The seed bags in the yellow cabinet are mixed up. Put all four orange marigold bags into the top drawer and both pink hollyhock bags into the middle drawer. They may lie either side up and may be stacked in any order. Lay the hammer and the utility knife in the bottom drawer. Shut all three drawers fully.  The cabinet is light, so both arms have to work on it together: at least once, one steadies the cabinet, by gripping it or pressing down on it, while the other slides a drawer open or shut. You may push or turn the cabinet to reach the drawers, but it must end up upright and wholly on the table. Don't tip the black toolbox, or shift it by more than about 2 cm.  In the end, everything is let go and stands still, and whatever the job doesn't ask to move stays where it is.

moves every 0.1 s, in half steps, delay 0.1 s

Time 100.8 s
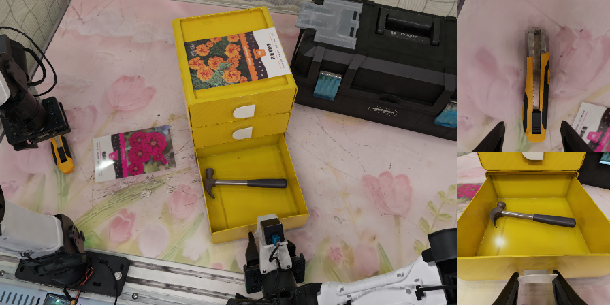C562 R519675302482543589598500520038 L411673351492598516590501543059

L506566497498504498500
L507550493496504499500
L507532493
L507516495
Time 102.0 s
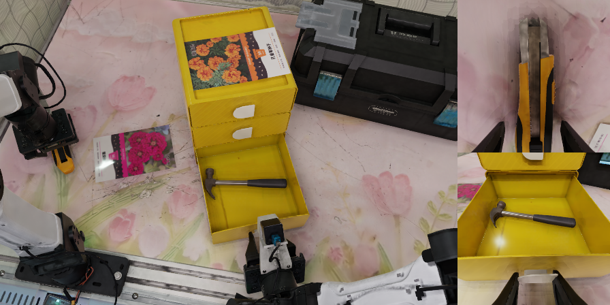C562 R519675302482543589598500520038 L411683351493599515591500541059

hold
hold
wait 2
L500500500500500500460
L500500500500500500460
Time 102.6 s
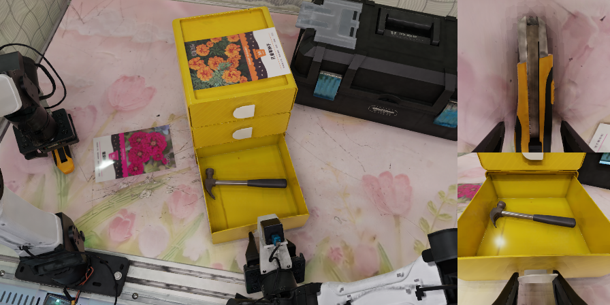C562 R519675302482543589598500520038 L411683351493599515591500541050

L500500500500500500460
L500500500500500500466
L500500500500500500466
L500500500500500500466
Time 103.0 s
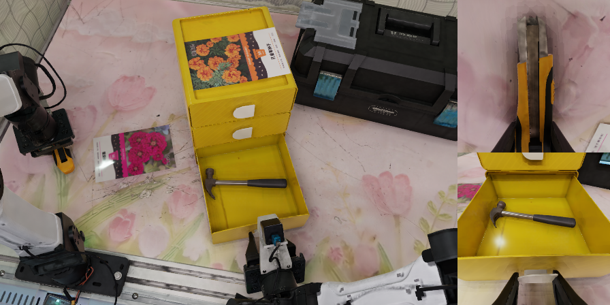C562 R519675302482543589598500520038 L411683351493599515591500541035

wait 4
L510472486494498499490
L518444473488496498490
L526410472490498500490
L531382481
L541392479502526498490
L552416469501550494490
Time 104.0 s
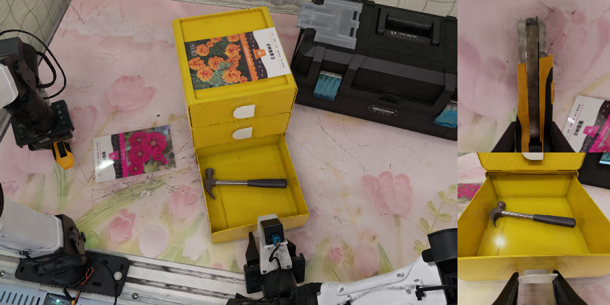C562 R519675302482543589598500520038 L415674350495599512592500540035

L563448449497570492490
L574462443494580489490
L578468443496584488490
L579474437494582489490
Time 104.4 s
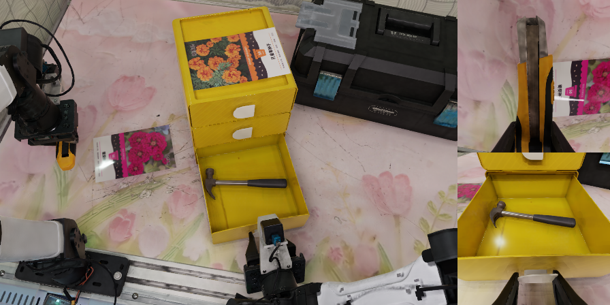C562 R519675302482543589598500520038 L423664345500599514599498513035

L580480432494582487490
L580482428494582487490
L578482429494582487490
L576482431494582487490
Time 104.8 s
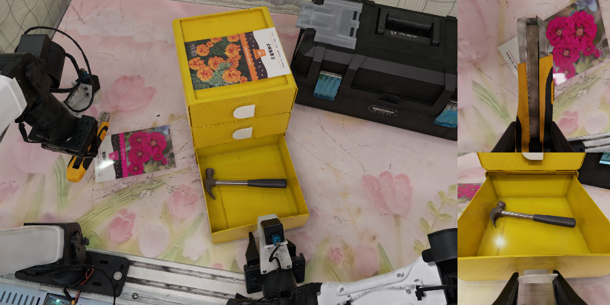C562 R519675302482543589598500520038 L437661336511599509594492467035

L576482431494580487490
L576482431492578487490
L576480433494578487490
L575480435494578487490
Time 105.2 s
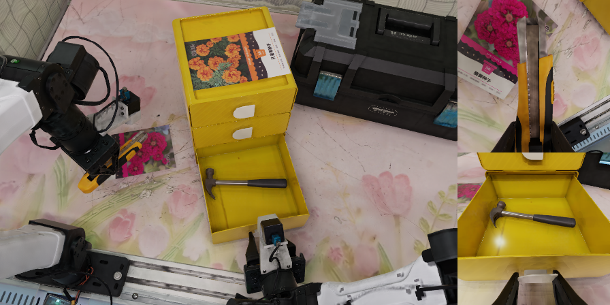C562 R519675302482543589598500520038 L449660328517598499571487431035

L576478441493574485490
L577476449493572485490
L589474461496556486490
L601476472498540488490
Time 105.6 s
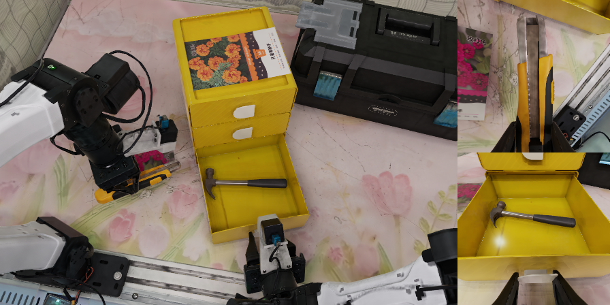C562 R519675302482543589598500520038 L460659320519598489542482411035

L620478481500518488490
L638480490500500490490
L650482498500492490490
L653484504500490490490
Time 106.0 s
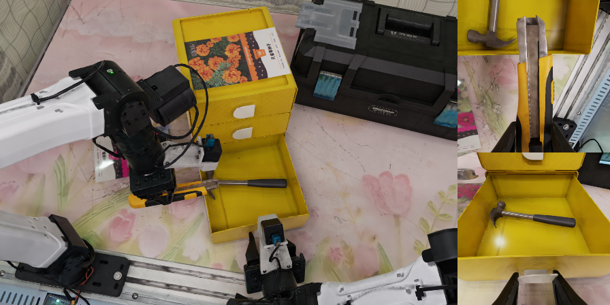C562 R519675302482543589598500520038 L479658314517597483520480404035

L649486504501490492490
L646486503501490492490
L630484501501492492490
L614484504503496493490
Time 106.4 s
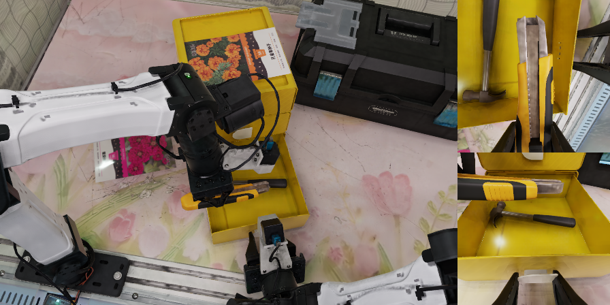C562 R519675302482543589598500520038 L502659314517597482519479404035

L572484505503496493490
L539484504501496494490
L512484502501494496490
L509482503501494496490
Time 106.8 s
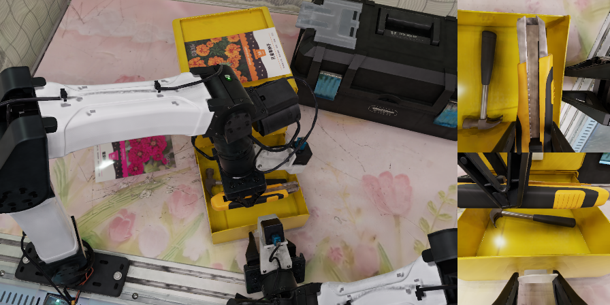C562 R519675302482543589598500520038 L512659314519597483518479404035

L509482503
L509482503
L509484503
L506486501
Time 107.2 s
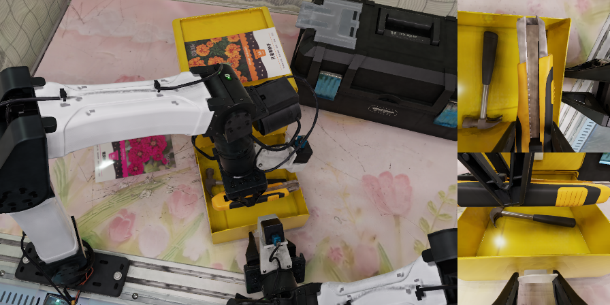C562 R519675302482543589598500520038 L512659314519597483520479404035

L502490500
L500494498
L500494498
L498496498
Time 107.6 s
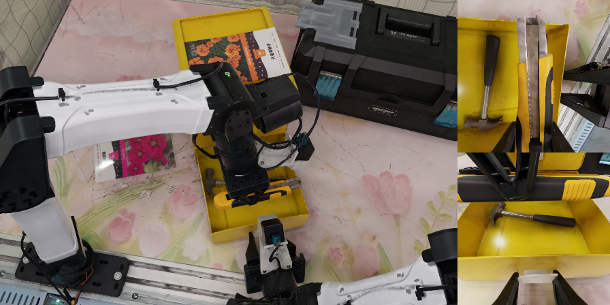C562 R519675302482543589598500520038 L513658314521596483521479405035

L498494498
L498496500
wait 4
L504520501502502498490
L510540500503502495490
L508560499
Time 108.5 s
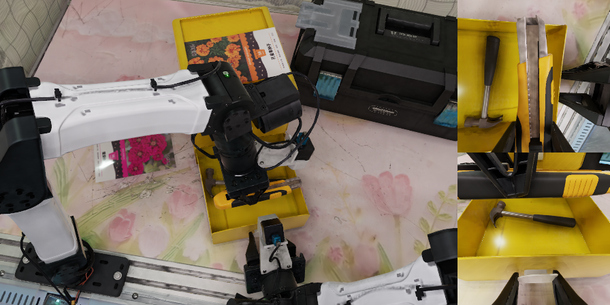C562 R519675302482543589598500520038 L513657314521596484521479404034

L506572499
L506572501
L509574503
L509572503
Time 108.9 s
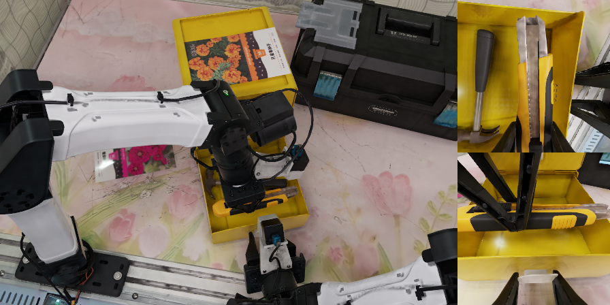C562 R519675302482543589598500520038 L513665313522596484520480404034

L507574503500502500490
L502576502499502504490
L494580499497502509490
L491562497497502507490
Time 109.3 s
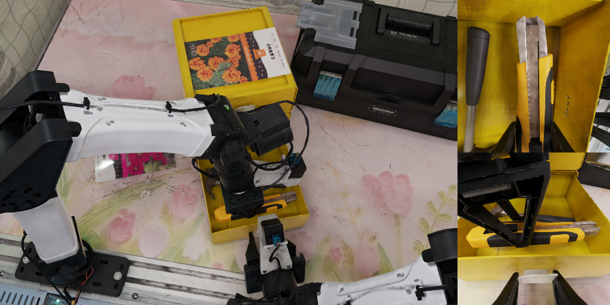C562 R519675302482543589598500520038 L513672313523596485520480404034

L494546499
L496532501
L496528501
L494528499
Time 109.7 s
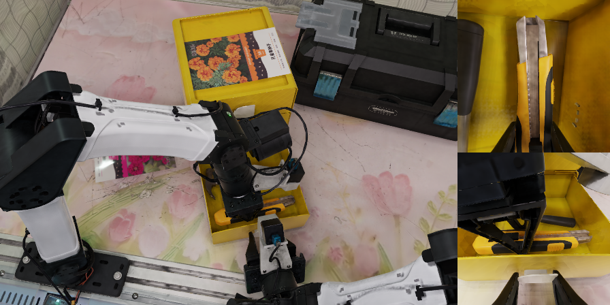C562 R519675302482543589598500520038 L513677313522596484520480404034

L491530497497502507490
L491526497497502507490
L493518497
L496506499
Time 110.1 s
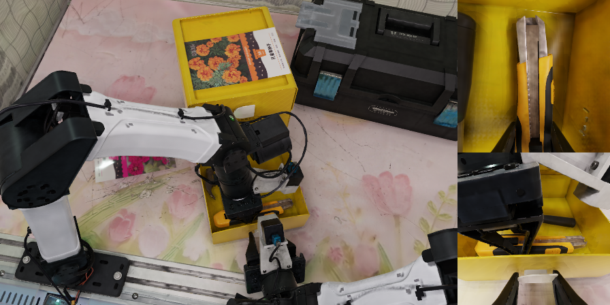C562 R519675302482543589598500520038 L513680313520597484520479404034

R500500500500500500524 L500500500500500500514
R500500500500500500524 L500500500500500500512
R498502498496500503517 L500500500500500500511
R491512491489498506500
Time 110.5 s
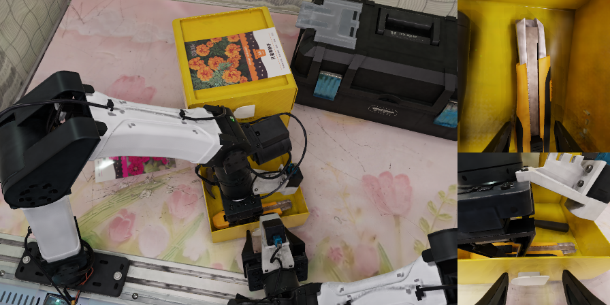C562 R520673303484538591598496519061 L512680313520597483519480404046

R488514490489496506500
R488514490489496506500
R489514492489496506500
R489512492489498506500
R491510493491498506500
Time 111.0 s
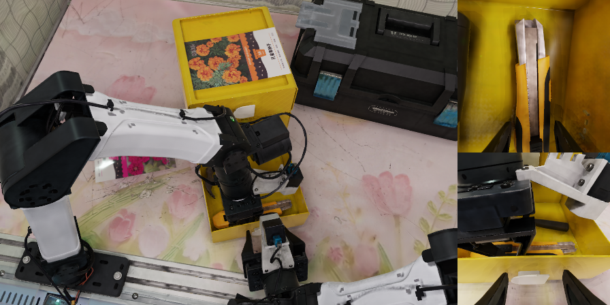C562 R520674303484540590598496519061 L512680313520597483519480404046

R493506497495498505500
R496502499
hold
hold
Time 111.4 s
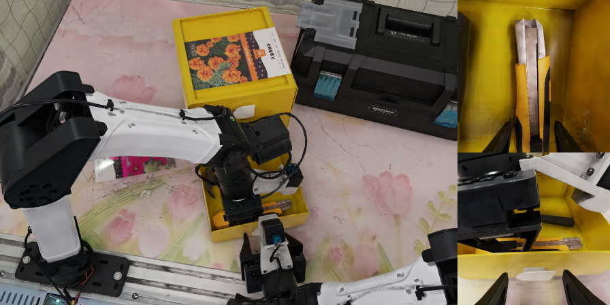C562 R519675302482542589598500520061 L512680313520597483519480404046

hold
hold
hold
hold
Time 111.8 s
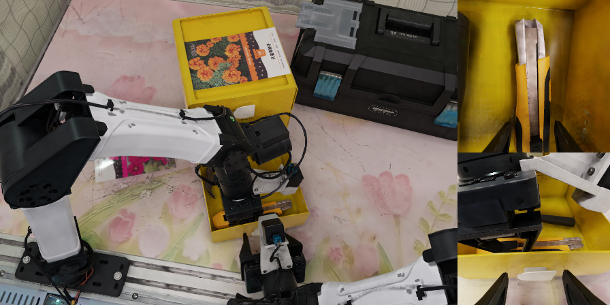C562 R519675302482542589598501520061 L512680313520597483519480404046

hold
hold
hold
L489470494499500504500
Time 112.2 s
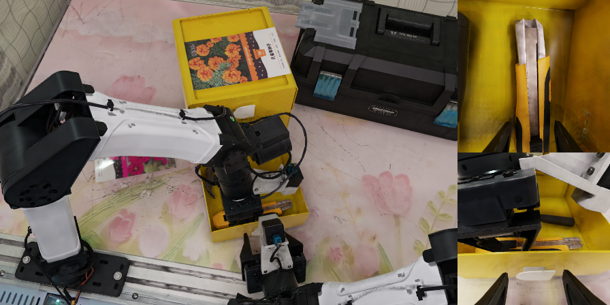C562 R519675302482542589598500520061 L512680313520597483519480404046

L478442489495500509500
L483404493497500507500
L494370499
L483358509509498492500
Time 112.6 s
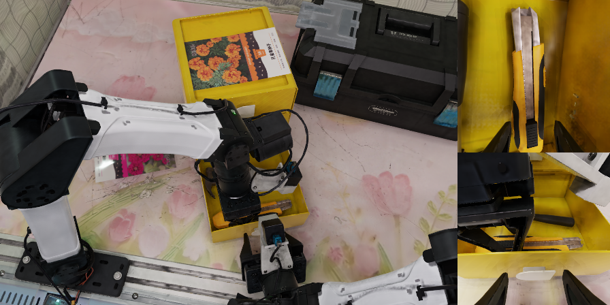C562 R519675302482542589598500520061 L511674312516597482520479404046

L461364512516496489500
L421380513524496488494
L400386518532494483494
R484494517500496500500 L384396523536494482492
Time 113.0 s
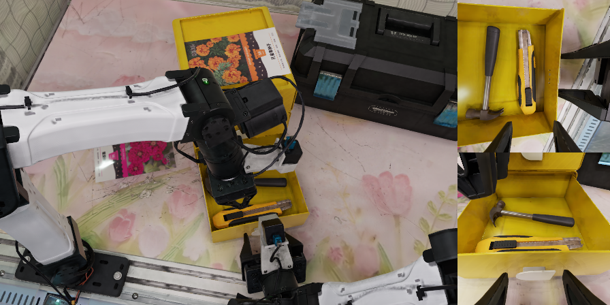C562 R519675302482542589598500520061 L507654314525596490519485403042

R471488533500492500500 L376406520536494484495
R462486565500490502500 L379414517534496484494
R455486586501488504500 L383418515534498484500
R454490603501488504500 L387416514534500484494
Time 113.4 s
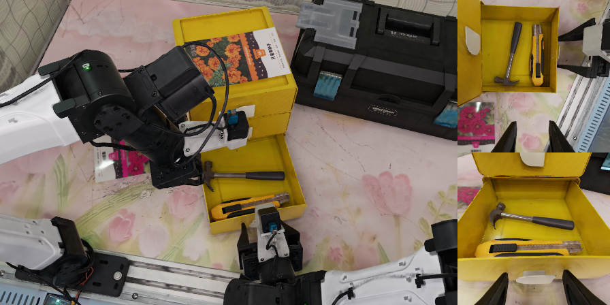C562 R518674309482542589598499520061 L489637316538592508522499403034

R450494607500486502500 L390416512534502482495
R449502610500486500500 L403422516530496485495
R445500612498486502500 L420420517527492481500
R448498604498488502500 L455440507520498487500
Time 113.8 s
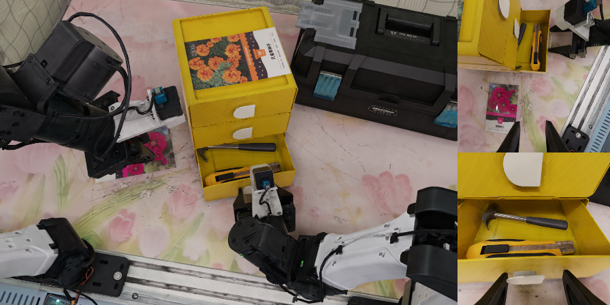C562 R516674327484543589598497518061 L471625320545585526529513405027

R452500593498490502500 L482464499511504492500
R460500579501492504500 L501480492505510495500
R465502572501494504500 L505486495503506495500
R471500547501494506500 L506484497503504495500
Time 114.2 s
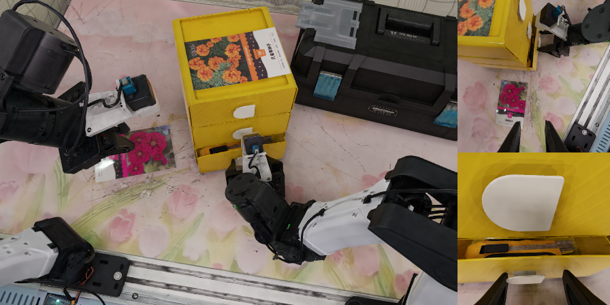C562 R513674342485543589598497518061 L467621321548582531531517406027

R476502526499494504500 L504482497505504495500
R479502509499494504500 L502484500505502495500
R479502507499494506500 L502488500
R479502507499494506500 L502494500
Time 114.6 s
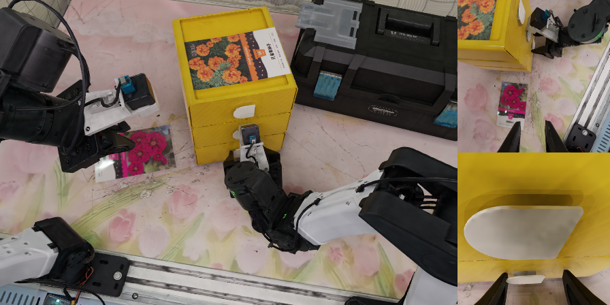C562 R512674345485543589598496518061 L467620320549582531530518406027

R479502507499494506500 L502494500
R481500507501494506500 L500496502
R487498506501496504500 L500496502
R489494506
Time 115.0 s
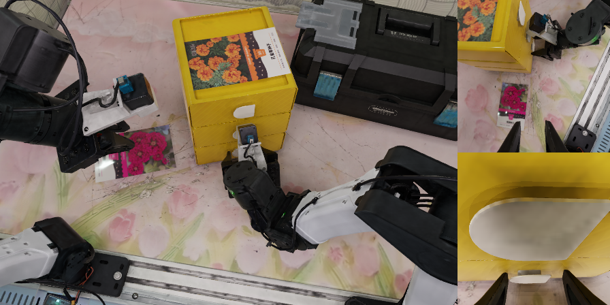C562 R511675346484544588598497520061 L467619320549581531530518406027

R491492506
R491492506
R493492505
R501490484
R510490462500500500500
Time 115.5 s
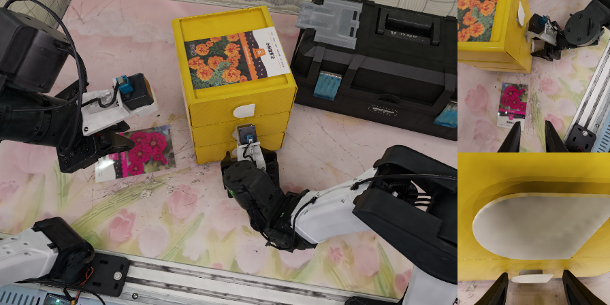C562 R511675346483544588598497520061 L467619320549581532530518406027

R514464459497500496500
R522440462494500491500
R526416473494504491500
R525412480494506489500
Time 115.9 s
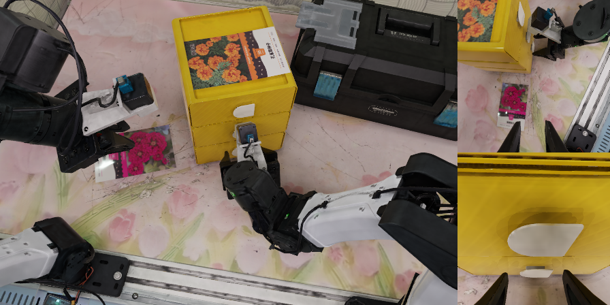C562 R510668343480543588597499522061 L467619320550581532530518406027

R523414480494504487500
R527420479492504485500
R525416480494504487500
R519412483496504490500
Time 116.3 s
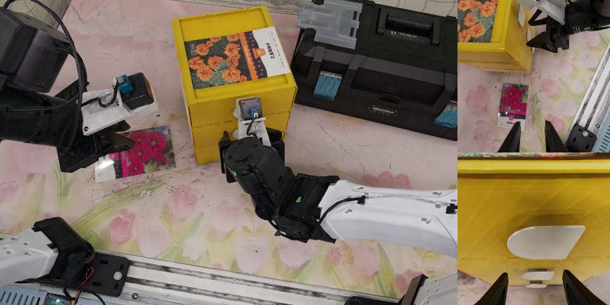C562 R509649344480542589598501522061 L467619320550581532530519406027

R516432489497504492500
R516454497497504492500
R519486495496504490500
R521504491494504489500
